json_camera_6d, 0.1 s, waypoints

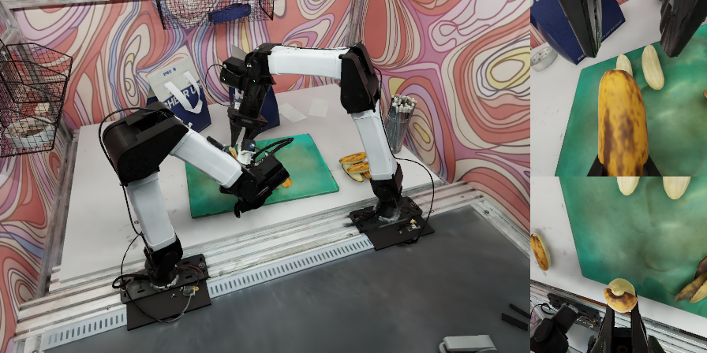R -74 -91 925, -32 87 37, 90 15 42, 30. L -95 -8 936, -37 -30 88, 90 13 42, 24. Camera 709, -1 -74 -67
{"right": {"position": [-0.074, -0.091, 0.925], "rotation": [-0.311, -0.469, 0.827, 0.896, 0.146, 0.420], "gripper": 0.030}, "left": {"position": [-0.095, -0.008, 0.936], "rotation": [0.241, -0.945, -0.219, 0.897, 0.130, 0.423], "gripper": 0.024}}

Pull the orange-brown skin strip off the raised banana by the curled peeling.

{"right": {"position": [-0.080, -0.069, 0.927], "rotation": [-0.333, -0.436, 0.836, 0.894, 0.137, 0.428], "gripper": 0.031}, "left": {"position": [-0.095, -0.008, 0.936], "rotation": [0.238, -0.946, -0.221, 0.897, 0.127, 0.422], "gripper": 0.023}}
